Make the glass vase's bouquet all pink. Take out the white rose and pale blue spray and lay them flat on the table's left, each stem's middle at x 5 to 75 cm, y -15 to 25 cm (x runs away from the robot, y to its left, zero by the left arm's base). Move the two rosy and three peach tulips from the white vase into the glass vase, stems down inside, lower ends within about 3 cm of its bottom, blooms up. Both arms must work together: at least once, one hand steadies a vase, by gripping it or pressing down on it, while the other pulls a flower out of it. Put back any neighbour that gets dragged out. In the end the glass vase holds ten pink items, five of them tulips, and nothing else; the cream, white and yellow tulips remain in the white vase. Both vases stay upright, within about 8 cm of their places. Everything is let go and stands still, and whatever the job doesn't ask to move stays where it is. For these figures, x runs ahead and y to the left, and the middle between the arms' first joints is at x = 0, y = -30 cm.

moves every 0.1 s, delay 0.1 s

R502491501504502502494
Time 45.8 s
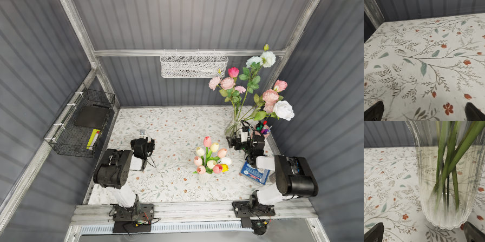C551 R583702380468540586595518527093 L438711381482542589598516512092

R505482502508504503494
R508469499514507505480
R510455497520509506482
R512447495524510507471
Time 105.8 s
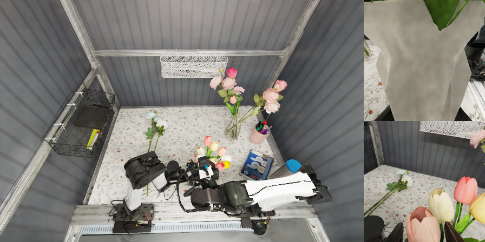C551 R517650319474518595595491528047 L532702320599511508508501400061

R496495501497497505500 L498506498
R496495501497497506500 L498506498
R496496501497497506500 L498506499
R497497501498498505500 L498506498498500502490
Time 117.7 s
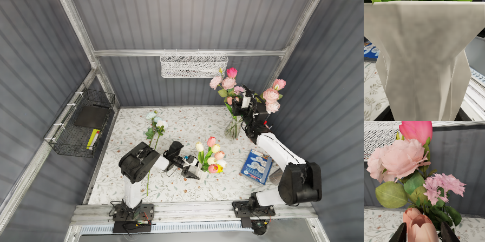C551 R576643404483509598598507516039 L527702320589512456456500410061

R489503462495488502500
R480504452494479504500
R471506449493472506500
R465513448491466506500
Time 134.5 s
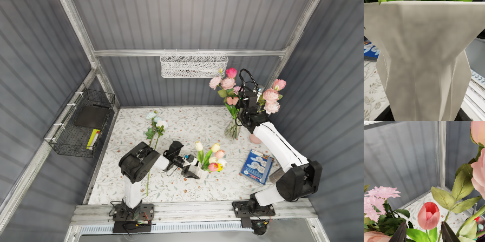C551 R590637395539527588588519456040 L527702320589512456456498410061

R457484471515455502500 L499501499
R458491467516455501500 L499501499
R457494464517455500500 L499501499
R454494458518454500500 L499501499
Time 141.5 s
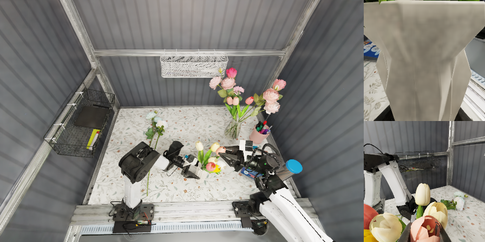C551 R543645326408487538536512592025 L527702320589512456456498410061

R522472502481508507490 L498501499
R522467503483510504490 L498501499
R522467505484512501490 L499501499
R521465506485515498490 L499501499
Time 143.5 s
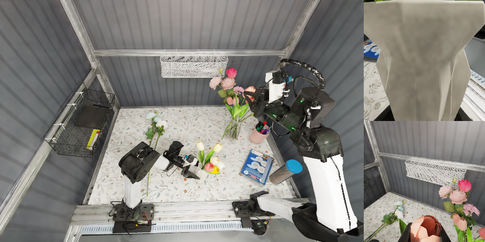C551 R559590363455510589589505545025 L527702320589512456456498410061

R494491530504505503490 L498501499
R497487509504502503490 L499501499
R498485500505500503490 L499501499
R500488498504500503490
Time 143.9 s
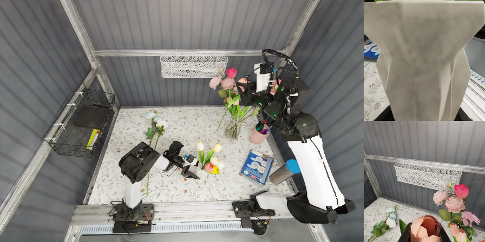C551 R558590371459509591591505541025 L527702320589512456456498410061

R500492499503500502490 L499501499
R500494499502500502490 L499501499
R499494499502499502490 L499501499
R499494498502499502490 L499501499
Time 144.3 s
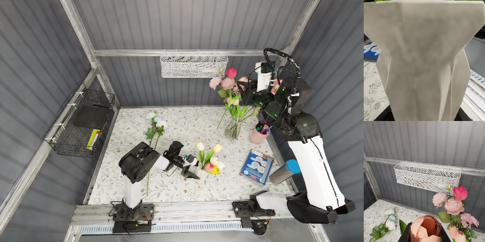C551 R558589371459508591591505540025 L527702320589512456456498410061

R499495498 L499501499
R499497498 L499501499
R499498499 L499501499
R500499499 L499501499
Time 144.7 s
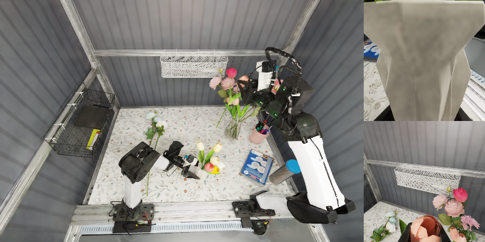C551 R558588371459506591591506540025 L527702320589512456456498410061

L499501499
hold
R508504505499504494490 L502498504502496499490
R517509512498508488490 L505495510501492499490
R531508530497514481490 L505491513502486499490
R543512548495520475490 L506489516502481498490
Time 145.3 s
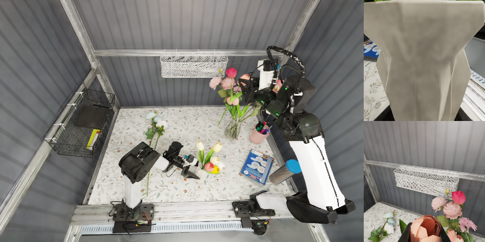C551 R560585372463505593593500537025 L527702320590512459459497409061

R546509561497523478490 L505488517503476497490
R544507562498522482490 L504487520503473497490
R535505549501518492490 L502487522503471497490
R528500537504515500490 L501488523503470497490
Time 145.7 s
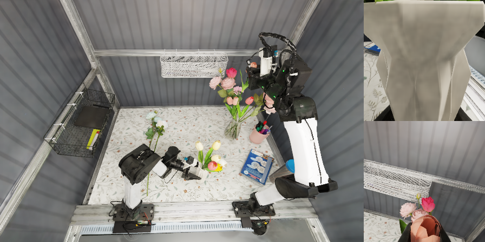C551 R573584391484508598597485517025 L528702320596512476476496403061

R516510521505510502490 L500488523504469497490
R509518515506506502490 L499488524504469497490
R505538511503504499490 L498488524504469497490
R502540504504503497490 L497488525503469496490
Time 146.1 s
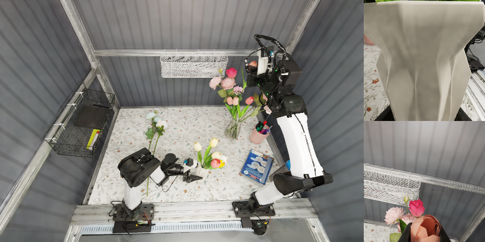C551 R575593397489507599598486512025 L528701322599513499500496400061

R501539499505503496490 L495488524503469497490
R499536498506502495490 L494489524503469497490
R499537499506501495490 L492492523503469498490
R498541500505500495490 L491495522502469499490
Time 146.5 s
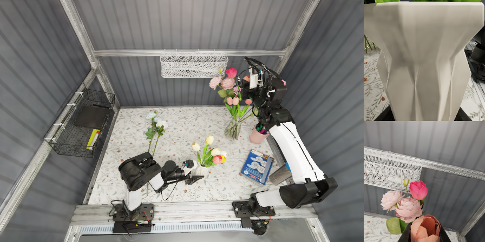C551 R575610397490508599598483511025 L528701324596513523523496403061

R500543500504500495490 L490494522502469499490
R501542499504499495490 L489494521502469499490
R504538498504499496490 L487495520502469500490
R507536497504500497490 L486497519502469500490
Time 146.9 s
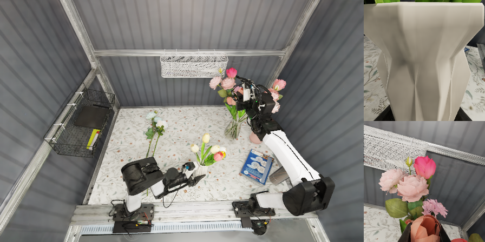C551 R574628397490510599597479512025 L528701325589513544545496411061

R508532497503500498490 L485498518502469501490
R510531497 L485499517502470501490
R510526498500501498490 L486500516501471501490
R510523498498502498490 L487500515501471501490
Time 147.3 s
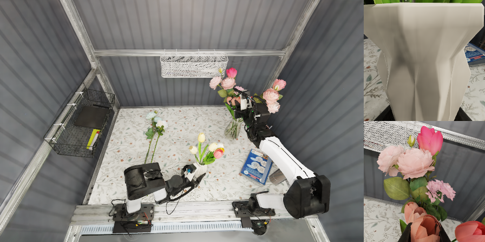C551 R576639396490511599597479512025 L527701326577514562563497422061

R508513498498502498490 L488501513501472501490
R507511498499502498490 L488502512502472502490
R507509498499502498490 L489502510502473501490
R507508498499502498490 L489503509502474502490
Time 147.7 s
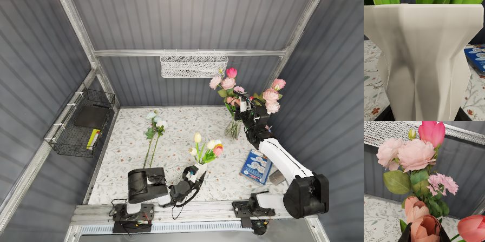C551 R576642396489511599597479513024 L527701327559513580581498441061

R507507498499502498490 L491503507501478501490
R507507498499502498490 L493503506501481501490
R506506498498502498490 L497502503501488501490
R505505499498502498490 L502501501500494500490
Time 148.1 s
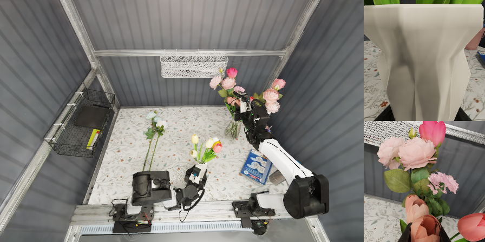C551 R576642396489510599597479513024 L527701328543512589590498457061

R505505500498501498490
R504505500498501498490
R503505500498501498490
R502505500
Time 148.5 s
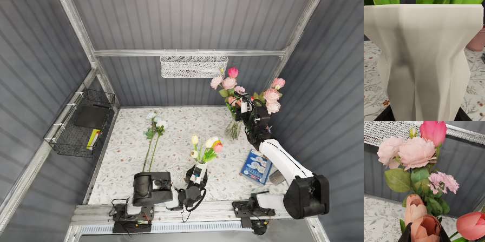C551 R577642396490510599597478512024 L527702328541512590591498459061

R501505500
R501504500
R501504500
R501503500
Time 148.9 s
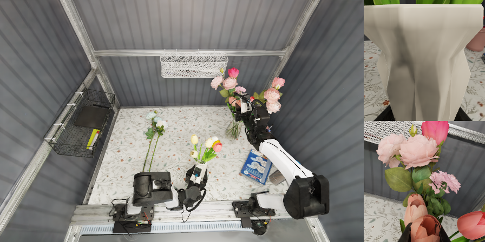C551 R577643396490511599597477512024 L527702328541512590591498459060

R501502500
hold
hold
hold
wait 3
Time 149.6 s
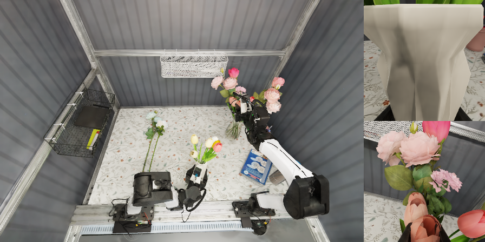C551 R578644396490512599597477512024 L527702328541512591591498459060

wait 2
R500499500501500500517
R500499500501500500517
R500498500501500500515
R495496500
R492495500501497502500
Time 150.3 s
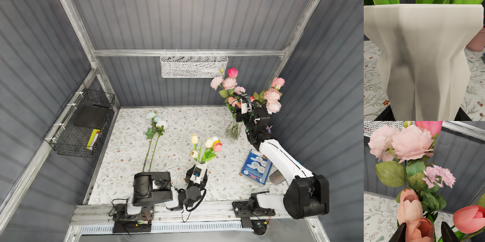C551 R580645396494513599597476509040 L527702328541512591591498459060

R493495500501497502500
R496499494499499502500
R501503488496501502500
R505505471493505505500
R507507456490509508500
R502508442488514514500
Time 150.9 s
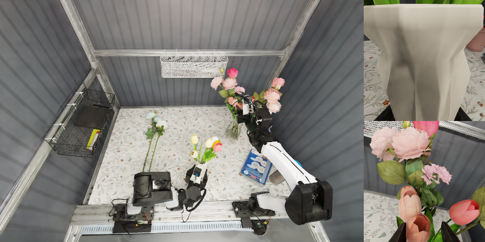C551 R581643388496516599597479507040 L527702328541512591591498459060

R498507435486518518500
R490509432486519520500
R488510432485519520500
R486504434488518519507
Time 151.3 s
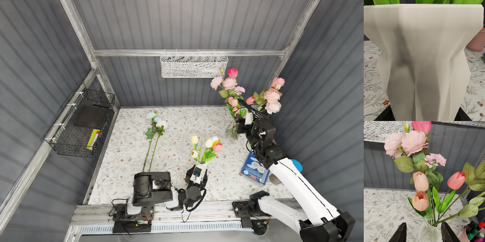C551 R574640369501522597600495500040 L527702328541512591591498459060

R488495435492517519507
R489491437496514518505
R491490439498512516500
R493492444502508514500
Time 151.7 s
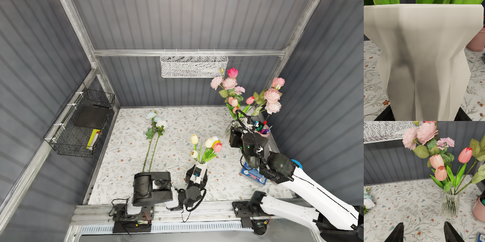C551 R560636345496530595598518499047 L527702328541512591591498459060

R493493449505505512500
R493500456507503509500
R489503462509500507500
R486510468510498503500
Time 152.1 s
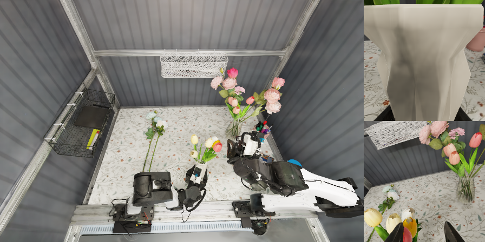C551 R552635327485527595595531506047 L527702328541512591591498459060

R484513471511496501500
R487514479510497498500
R488515485508497494500
R496509493507499494500
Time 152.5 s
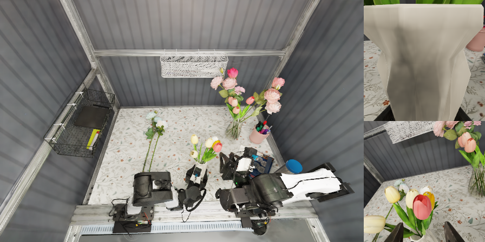C551 R543642318478523595594530514047 L527702328541512591591498459060

R502500498506500496500
R504496501506500497500
R503496501506500496500
R503496501506500496500
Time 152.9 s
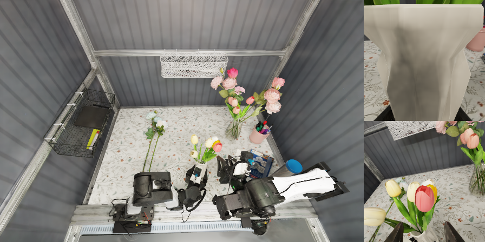C551 R543643317478523595594531514047 L527702328541512591591498459060

R502495501506500495500
R502497500505500495500
R501499500503500496500
R500500500502500497500
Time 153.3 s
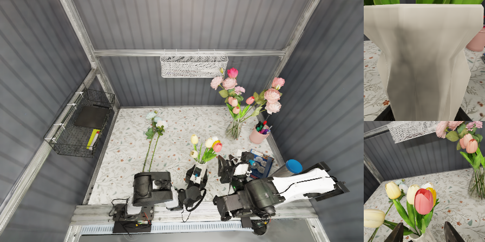C551 R544642318478520596595528516047 L527702328541512591591498459060

hold
hold
hold
hold
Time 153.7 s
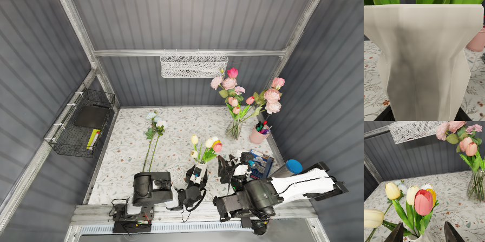C551 R544642318479518596595526516047 L527702328541512591591498459060

R494501500499499500500
R488502501499498499500
R484501505499497500500
R483499508498496502500
R485497513498496504500
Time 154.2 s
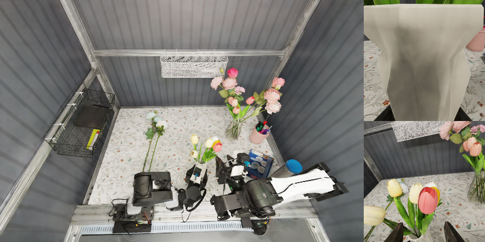C551 R542643318478518596596523518047 L527702328541512591591498459060

R482496515498494505500
R481497519498494505500
R480495522499493506500
R481494523499493506500
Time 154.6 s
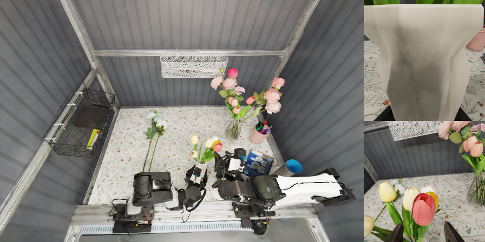C551 R541646326480519596596521516047 L527702328541512591591498459060

R483495522499494507500
R488495517499496507500
R493496512499498506500
R493495506500497506500
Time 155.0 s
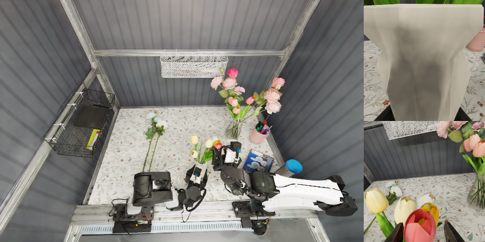C551 R541648332482519596597521514047 L527702328541512591591498459060

R493495503500496506500
R492494501500496506500
R492493501500496506500
R493491500500496507500
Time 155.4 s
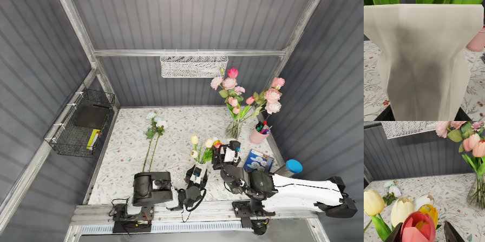C551 R541649333482519596597520514047 L527702328541512591591498459060

R493492500500496507500
R494493500500497506500
R496494500500498505500
R497497500500499503500
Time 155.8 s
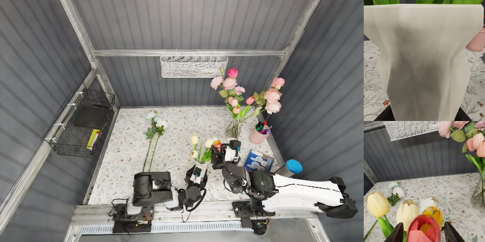C551 R539647333479519596595525516047 L527702328541512591591498459060

R499498500
hold
hold
hold
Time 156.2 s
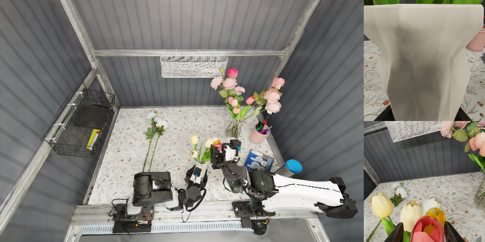C551 R539647333478518596595526517047 L527702328541512591591498459060

R501500500500500499460
R501500500500500499460
R501500500500500499472
R501500500500500500474
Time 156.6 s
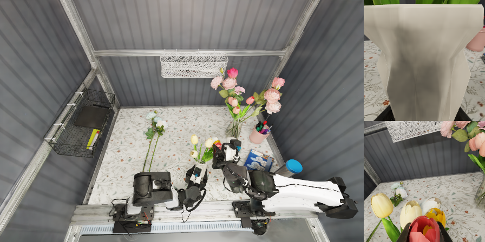C551 R539646333478518596595526517027 L527702328541512591591498459060

R501500500500500500474
R500500500500500499474
R503498500499501498490
R507497500499502496490
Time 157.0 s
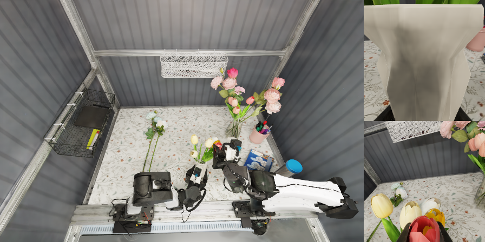C551 R539647333478518596595526517027 L527702328541512591591498459060

R510484500499502496490
R514474500499503496490
R516463500499503496490
R517460500498503496490
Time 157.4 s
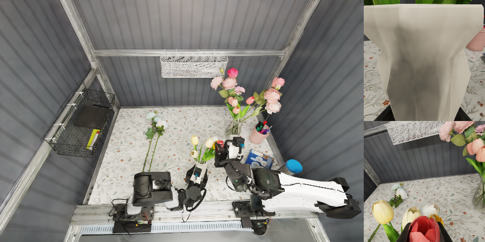C551 R541638333478519596595527516027 L527702328541512591591498459060

R518458502498502494490
R519457503497502494490
R519455503496502493490
R519453503496501492490
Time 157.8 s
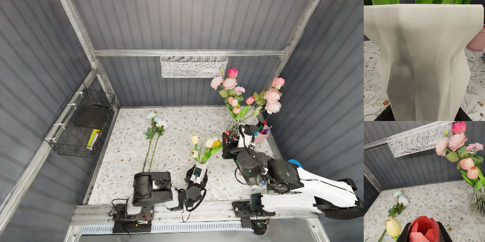C551 R547620334480519596594530514027 L527702328541512591591498459060

R519454503496501492490
R518457504495500492490
R512466503494497489490
R508473502494494488490
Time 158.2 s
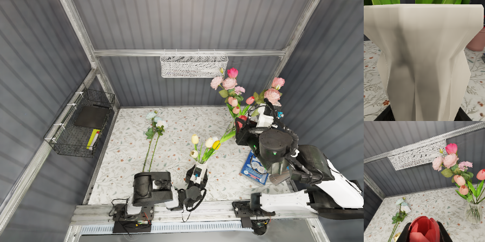C551 R554599336482521596594532511027 L527702328541512591591498459060

R504485500494489485490
R501491500495486484490
R499490504499488486490
R500483506504491490490
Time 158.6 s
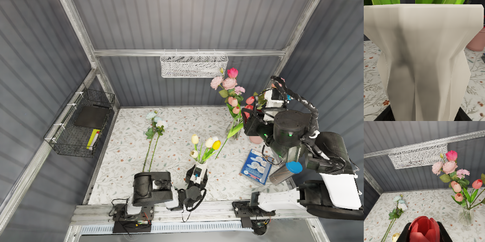C551 R556593337478526594596522517027 L527702328541512591591498459060

R501477513511496494490
R500472520516500498490
R495470529519502500490
R490466535520502501490
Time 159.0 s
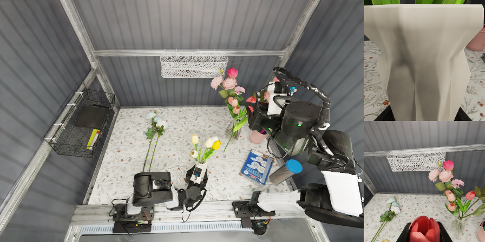C551 R559589342480520596597514517027 L527702328541512591591498459060

R488476533515502501490
R489487528509502500490
R489493517505500501490
R491494509503499501490
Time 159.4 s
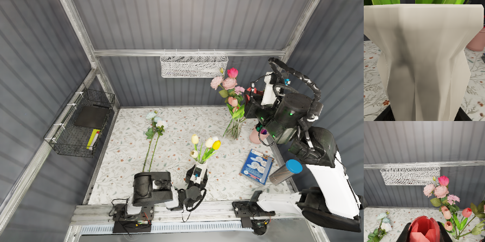C551 R559585352486510599599510513027 L527702328541512591591498459060

R493495504502498502490
R494495503502499502490
R494496503502499502490
R495496503
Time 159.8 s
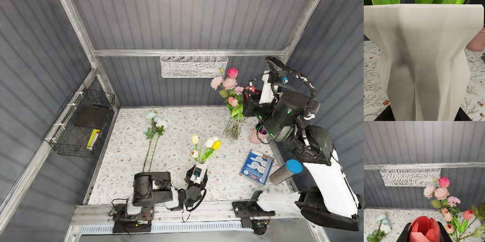C551 R558585352486509599599510513027 L527702328541512591591498459060

R495497503
R496499502
R497501501
R498501501
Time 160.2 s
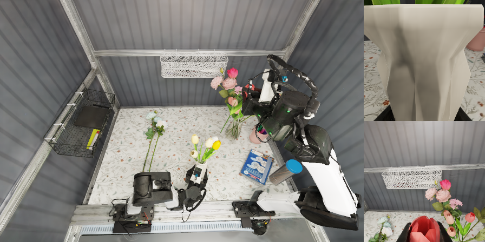C551 R557584353485507599598511514027 L527702328541512591591498459060

hold
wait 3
R500504504498497496490 L505498498500505499490
R500507508497493492490 L508496496500509499490
R513505524497495489490 L512494493501515499490
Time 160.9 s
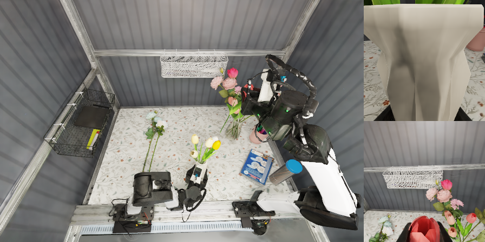C551 R557584355484508598598509515027 L527702328541512590591498459060

R524501535498496487490 L514492490501521498490
R534495546500498489490 L516490488501526498490
R535493550501497490490 L518489485501530497490
R531493550502497495490 L519488483501532497490
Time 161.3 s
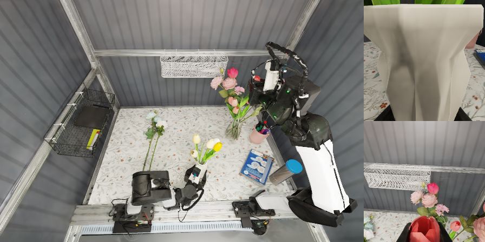C551 R572585371492512599600499508027 L527702328553513584585500447060

R528491549504496499490 L521488480501534497490
R521491538506496503490 L522488478501535497490
R518488528509497506490 L522488475501536496490
R510496512510498505490 L522490473501537496490
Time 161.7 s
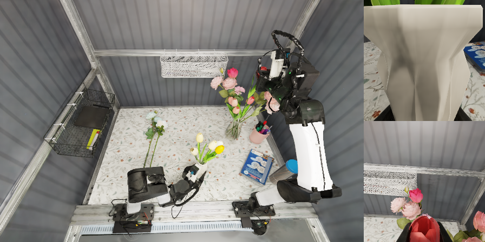C551 R583587387493512599600499507027 L527702327569514571572501431060

R506507503511500503490 L521490471500537496490
R503522495510501501490 L520491470500538497490
R502521488512502500490 L518492469500538497490
R500518485514501499490 L516494468500538498490
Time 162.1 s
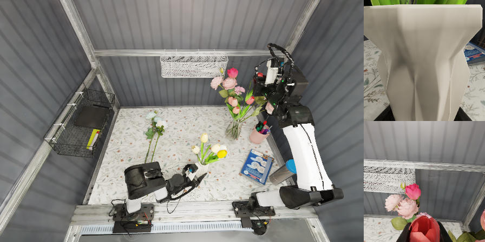C551 R583602389493512599600500507027 L529701326584514553554500416060

R499517487515501499490 L513496467500537498490
R500520491514500499490 L512497468500536499490
R499524494513500499490 L510499469500535499490
R499525496512500499490 L510500472500532499490
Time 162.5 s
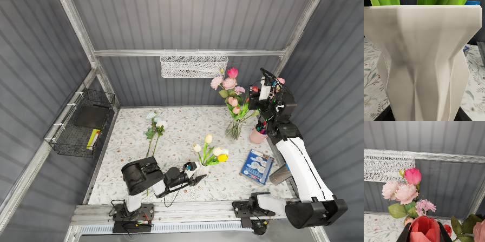C551 R583615387493507599600498508027 L530701325592514535536499407061

R500525497511500499490 L509500476500528499490
R502522499510500500490 L507500483500520498490
R503520500510499500490 L505500489499514498490
R504517500508499501490 L504500490499510499490
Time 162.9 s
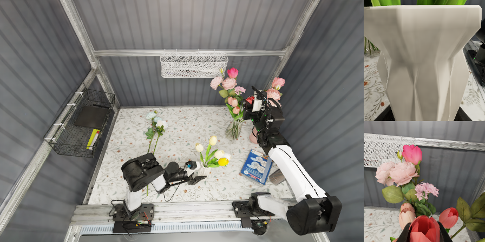C551 R583633387493505600600495508027 L531701323597513519519499402061

R504516501506499501490 L504500489499508499490
R504512501503500501490 L504500488499508500490
R504513502501501501490 L503500490499507500490
R503508502 L503500490499507500490
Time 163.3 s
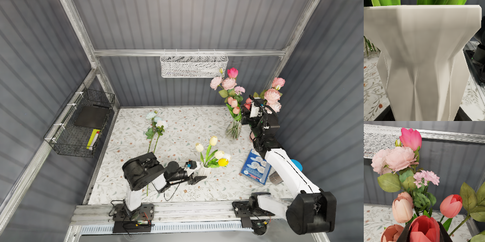C551 R584640388492504600600495508027 L532701323598513518518499402061

R502504501 L503500490499507500490
R502500501 L503500490499507500490
R502498500 L503500490499507500490
R502499500 L503500490499507500490
